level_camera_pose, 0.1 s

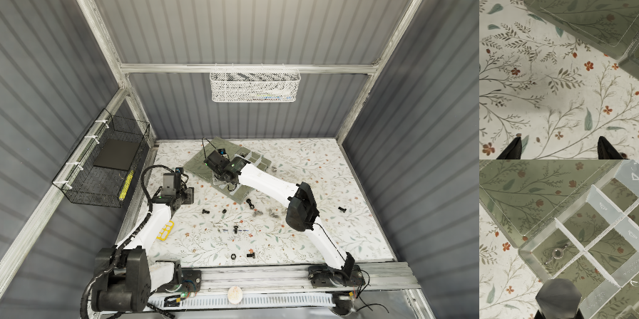R -72 739 505, -18 83 53, 97 7 22, 15. L -241 766 434, -2 78 62, 100 0 3, 59. Camera 880, 0 77 63, 100 0 0
R482685376482583553597507522015 L440692358498578562600500503059

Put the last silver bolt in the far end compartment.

R477681380479577561597512519000 L440692358498579562600500503060
